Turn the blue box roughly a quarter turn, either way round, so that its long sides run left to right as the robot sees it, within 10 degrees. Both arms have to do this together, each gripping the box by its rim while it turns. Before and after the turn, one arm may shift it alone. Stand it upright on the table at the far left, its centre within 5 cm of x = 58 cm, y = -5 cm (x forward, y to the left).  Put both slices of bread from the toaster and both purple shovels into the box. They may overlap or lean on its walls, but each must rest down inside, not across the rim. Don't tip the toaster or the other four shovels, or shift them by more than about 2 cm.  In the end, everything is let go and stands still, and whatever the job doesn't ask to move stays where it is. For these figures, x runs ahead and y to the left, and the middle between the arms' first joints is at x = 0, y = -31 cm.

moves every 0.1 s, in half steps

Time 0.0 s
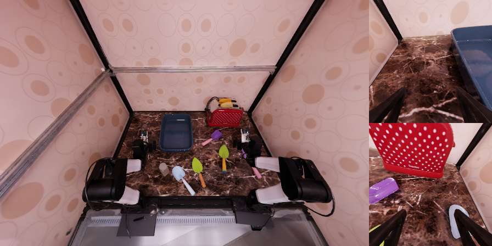C551 R610673363506548588598483503089 L441680356494537593600508503089

R476486496498508504461 L505486511494500499461
R453472492494514509461 L510474524489500497461
R430458489491522512479 L514456538485500495479
R431448491493530516500 L516444544486500492500
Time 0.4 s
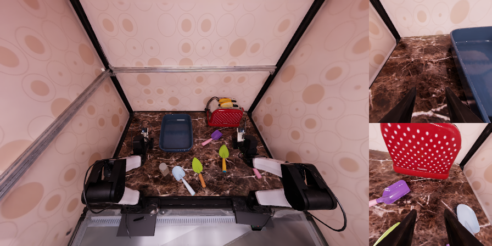C551 R600669362505550587599486502050 L442676361495541591600507502051

R442458486489536516500 L516456537481500493500
R447476479484540517500 L516474530474498492500
R446482474483542515500 L519482531471498492500
R445480473483542515500 L520484532471498492500
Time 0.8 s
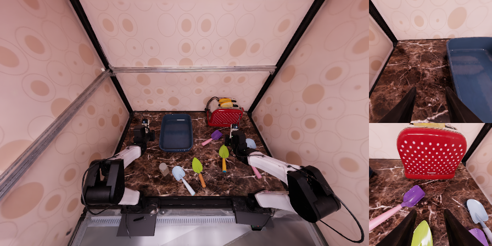C551 R586663361511554583599495491050 L445667369497548588600503501051

R445484473485544514500 L519494535470498493500
R445492473484544512500 L518502533467498492500
R446502470483542511500 L519502535470498493500
R447506467482542509500 L520504537470498493500
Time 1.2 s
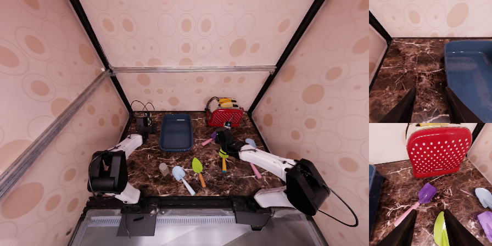C551 R572660359517561578597502477050 L448664377499558582600500501051

R446504470485542509500 L523506537471498492500
R446504470486542508500 L523506537472498494500
R445506468486540508500 L524510539472500494500
R446506465485540507500 L524512539472500494500
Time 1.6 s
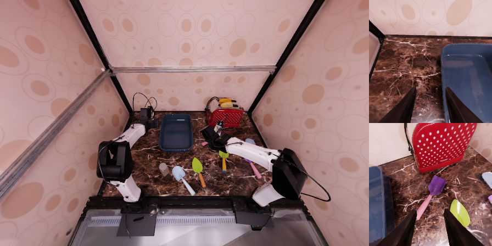C551 R558660357522568570592508463050 L451663385501566575600498501051

R446506465487538506500 L524514539474500492500
R446510465487538506500 L525518536471500492500
R446512463486538504500 L528522537471500492500
R447514464486536504500 L529522536473500491500
